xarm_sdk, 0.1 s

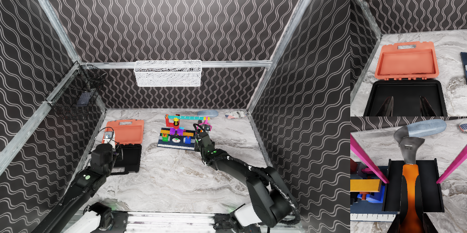R 384 -173 119, 78 -3 -62, -9 -99 -6, 26. L 294 285 222, 88 17 -44, 12 -98 -14, 35. Camera -82 -44 870, 66 4 -75, 3 -100 -3
right.set_servo_cartesian([384.0, -172.7, 119.4, -174.1, -51.3, -9.6])
right.set_gripper_position(233)
left.set_servo_cartesian([293.8, 284.6, 222.0, -162.3, -62.4, -8.8])
left.set_gripper_position(315)

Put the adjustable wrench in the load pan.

right.set_servo_cartesian([375.3, -177.6, 96.8, -175.9, -49.9, -9.2])
right.set_gripper_position(0)
left.set_servo_cartesian([293.7, 284.3, 221.8, -162.3, -62.3, -8.8])
left.set_gripper_position(317)
